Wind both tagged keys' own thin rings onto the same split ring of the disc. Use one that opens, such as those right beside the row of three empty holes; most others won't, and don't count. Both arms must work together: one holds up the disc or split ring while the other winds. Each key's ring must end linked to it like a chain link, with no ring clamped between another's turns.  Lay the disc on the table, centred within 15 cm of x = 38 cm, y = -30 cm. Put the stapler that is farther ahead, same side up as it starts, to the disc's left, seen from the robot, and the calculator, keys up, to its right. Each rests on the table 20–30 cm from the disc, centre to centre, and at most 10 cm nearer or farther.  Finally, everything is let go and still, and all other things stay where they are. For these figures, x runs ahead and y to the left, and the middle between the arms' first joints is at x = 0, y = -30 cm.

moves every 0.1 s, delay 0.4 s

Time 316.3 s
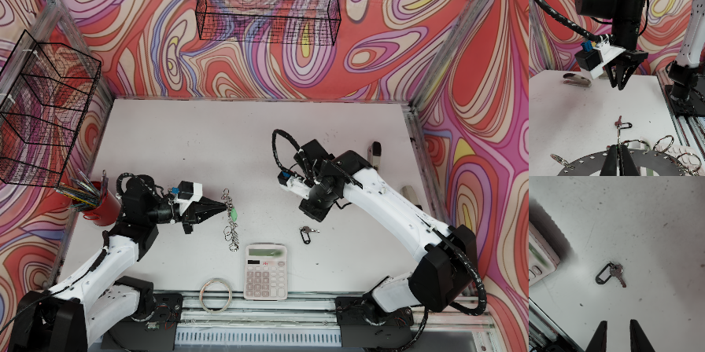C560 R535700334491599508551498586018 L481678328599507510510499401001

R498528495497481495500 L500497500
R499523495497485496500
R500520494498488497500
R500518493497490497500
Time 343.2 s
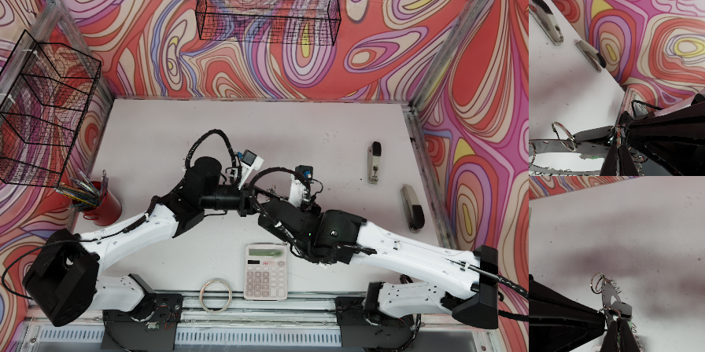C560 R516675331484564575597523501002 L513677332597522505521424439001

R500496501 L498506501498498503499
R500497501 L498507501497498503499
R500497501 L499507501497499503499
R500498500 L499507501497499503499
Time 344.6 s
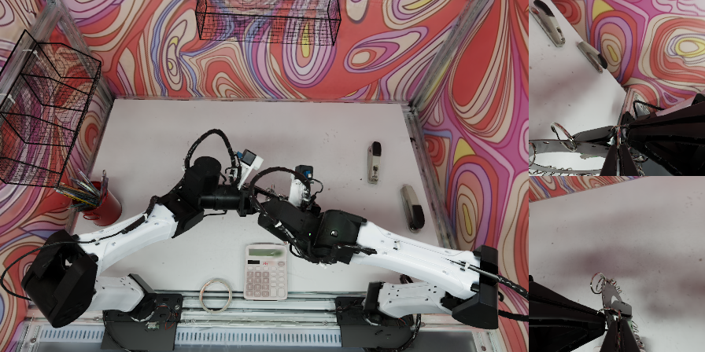C560 R516675331483564575597524501002 L513676332597523506522425438001

R505499501501501498500 L500503498498501500499
R507499501501501497500 L501503497499502500499
R508500501501502496500 L501502495499503499499
R508500501502502496500 L501501493499504499499
R509500501502502496500 L502500492498506499499
R510500501502502495500 L502499490499507498499
R510500501502502495500 L502499490499507498499
R509499502502502495500 L502499491499506498499
R509500502502502495500 L502499491499506498499
R509500502502502496500 L502499492499506498499
R509499502502502496500 L502499491499506498499
R509500502502502496500 L502499492499506498499
R509499502502502496500 L502499493499505498499
R508499503502502497500 L501498493499504498499
R507499503502502498500 L500498494499504499499
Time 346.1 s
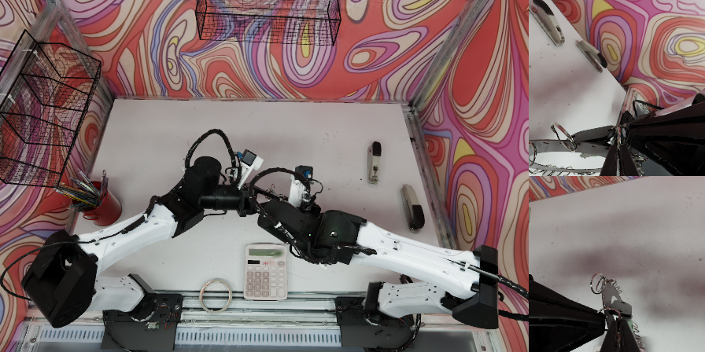C560 R516675331484564575597524501002 L513677331597523505521424438001

R507499503501502498500 L500498494499503499499
R506499503501502498500 L500499494499503499499
R505500503501502498500 L500499495
R502504500 L500498500
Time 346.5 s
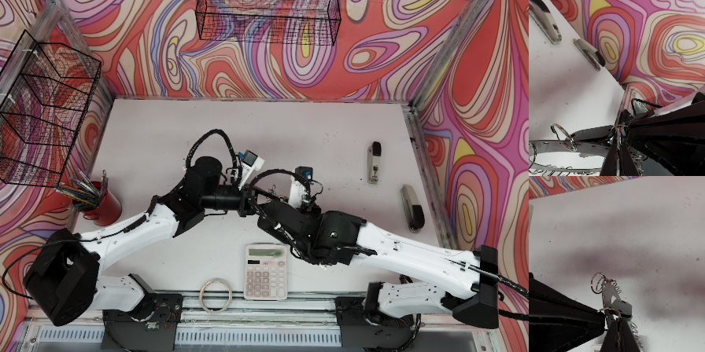C560 R516675330484564575597523501002 L514677331597522504520424438001

R500509497496498497500 L500493504503498498499
R500511496495498496500 L501487505505498496499
R500511496495498496500 L501486505505498496499
R500511496495498496500 L501486504505499496499
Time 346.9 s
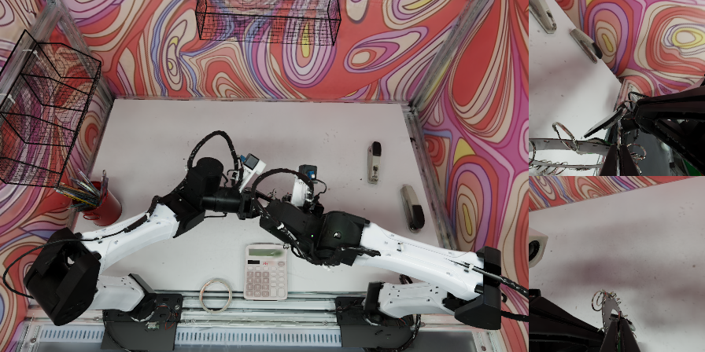C560 R518672332486559579597524499002 L513680328597525499519421441001

R499510497496498497500 L500488504505499497499
R499507498497499498500 L500490503504499498499
R499504498 L500491502503499498499
R500502499 L500492502503499499499
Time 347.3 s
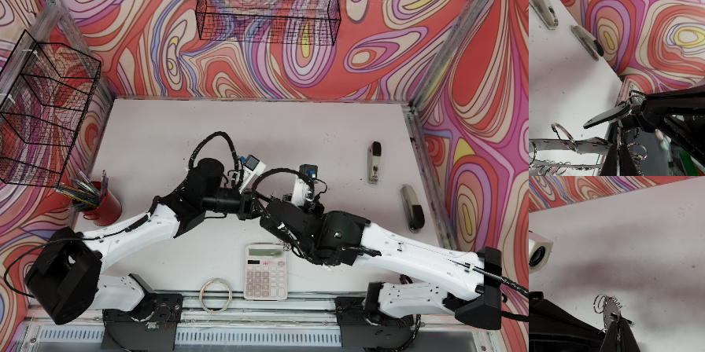C560 R518673331486561578597523500002 L513679329597524499519422441001

L500494502
L500496502
L501498501
L501498501
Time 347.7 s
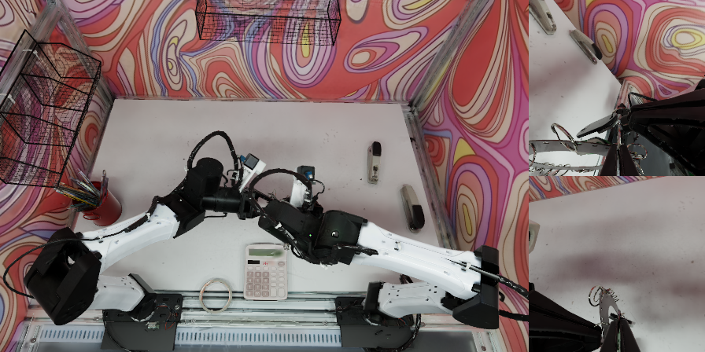C560 R518675331487563576598521500002 L514678329597522500518422439001

L500498501
hold
hold
hold
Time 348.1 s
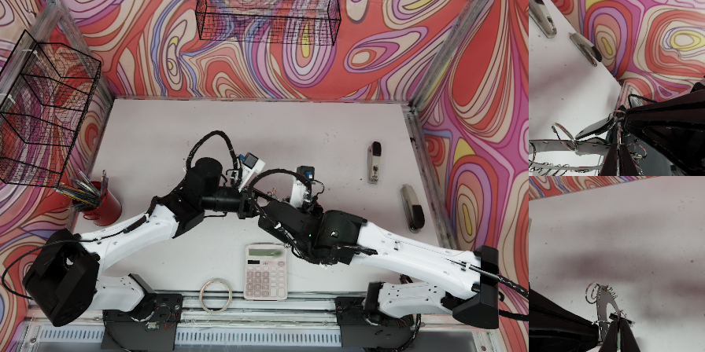C560 R518675331487563576598520500002 L513677329597522501518423439001

hold
hold
hold
hold
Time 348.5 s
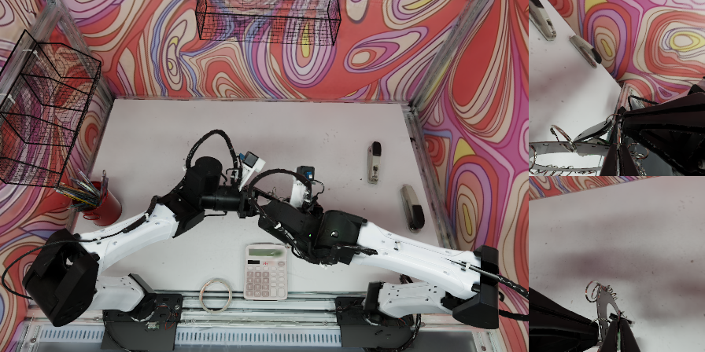C560 R518675331487563576598520500002 L514676330598522501518424438001

hold
hold
hold
hold
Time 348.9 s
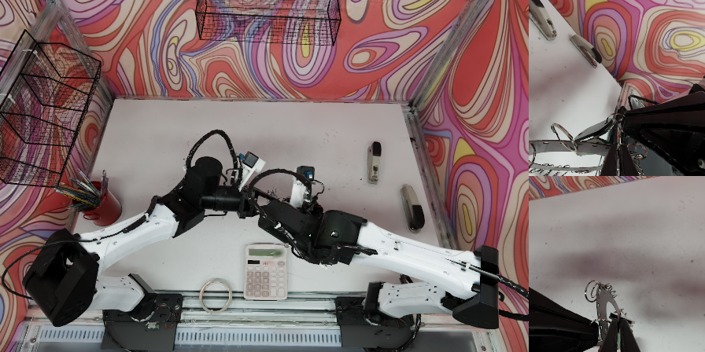C560 R518675331487563576598521500002 L514677329597522501518423438001

hold
hold
hold
hold
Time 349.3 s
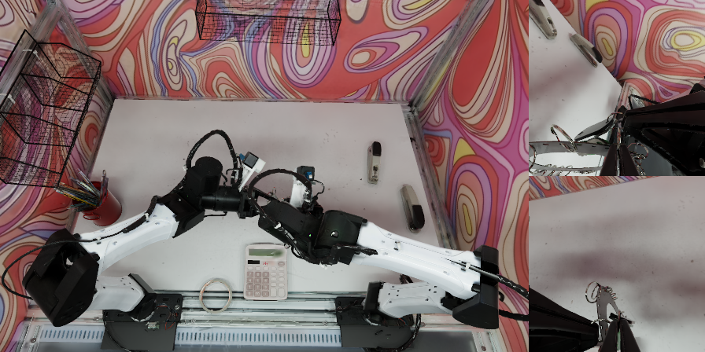C560 R518675331487563576598521500002 L514677329597523501518423438001

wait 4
R498499500
R497499500500499502500
R496499500
R495499500500499503500
R494499499500498503500
R493499500499498503500
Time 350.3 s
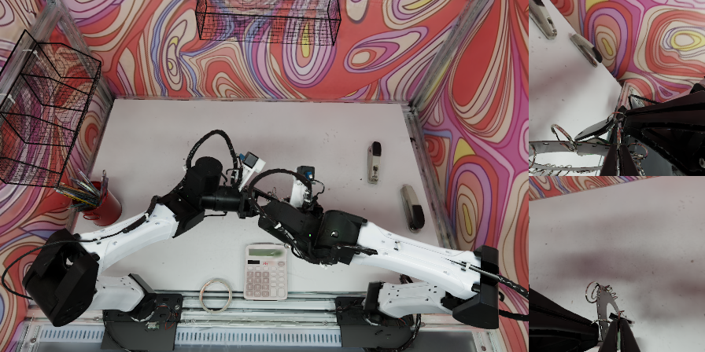C560 R518675331487563576598521500002 L514677329597523501518423438001

R494499500499498503500 L500501500
R493500499499498503500 L500502500499500500499
R493500499499498503500 L500502501499499501499
R493500499499498503500 L500503501
R493500499499498503500 L500504502499498501499
R493500499499498503500 L499504503499498502499
R493500499499498503500 L499505504499497502499
R494500499499498503500 L499505505500497502499
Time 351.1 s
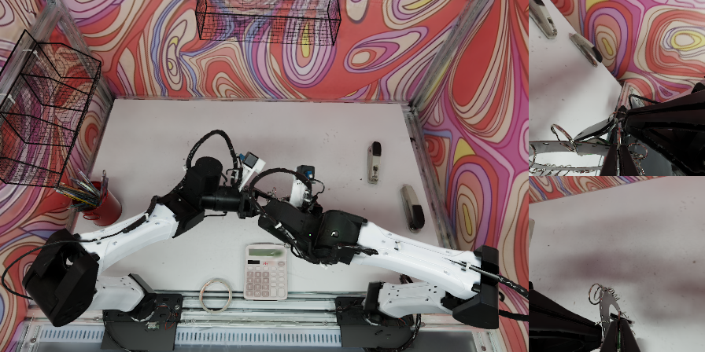C560 R517674331486563577597522500002 L513677329597523501519423439001

R495501499 L499505506501496502499
R496501498 L499505507502496502499
R496501498 L499506508502495503499
R496501498 L498507508503495503499
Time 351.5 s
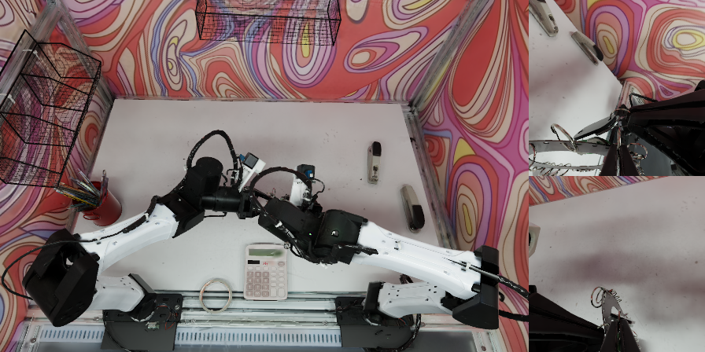C560 R517674332485562577597524500002 L513678329597524501519423440001

R497501498 L498507508502495503499
R497501498 L499506508502495503499
R498501498 L499506508501496502499
R498501498 L499507508501496502499
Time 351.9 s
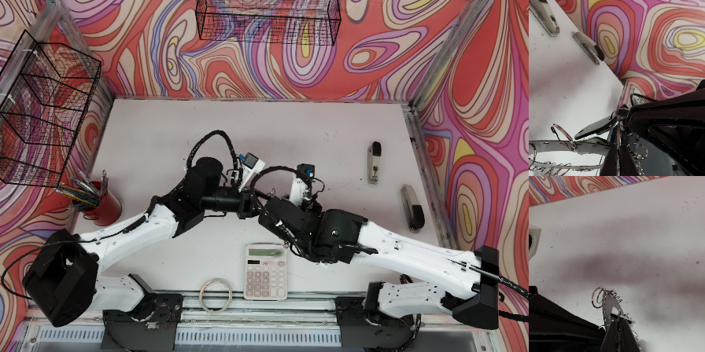C560 R516674332485562577597524500002 L513678329597524501520424439001

R498501498 L499507508501496502499
R499502498 L500506507500496502499
R500503498 L500506507500496502499
R503505498499500497500 L500504505
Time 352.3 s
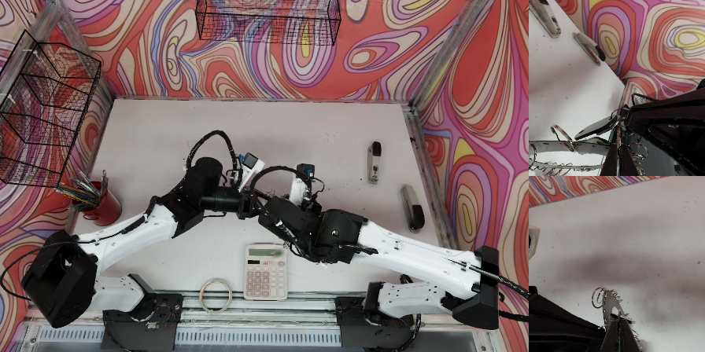C560 R516674332484562577597525500002 L513678329597525501520424438001

R510505502500502495500 L501502501
R511504504501503494500 L501501498
R511504504501503495500 L501500497
R510503503501503495500 L501499497
